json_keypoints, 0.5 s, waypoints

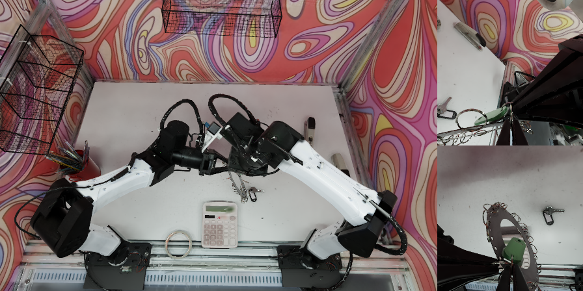R 208 -72 241, 25 17 -95, -13 -97 -20, 2. L 214 -43 230, -11 -97 -20, -64 -9 76, 1. Camera -123 -5 932, 50 0 -87, 1 -100 1
{"right": {"points": [178.1, -92.4, 355.4, 209.7, -61.7, 243.3, 206.9, -82.9, 238.8]}, "left": {"points": [227.2, 73.4, 254.8, 207.1, -44.3, 238.4, 220.9, -42.4, 222.0]}}

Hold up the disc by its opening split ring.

{"right": {"points": [180.3, -89.9, 353.8, 214.5, -61.8, 241.9, 211.9, -81.2, 238.0]}, "left": {"points": [226.1, 91.4, 254.0, 207.9, -26.1, 235.3, 218.5, -23.4, 218.6]}}
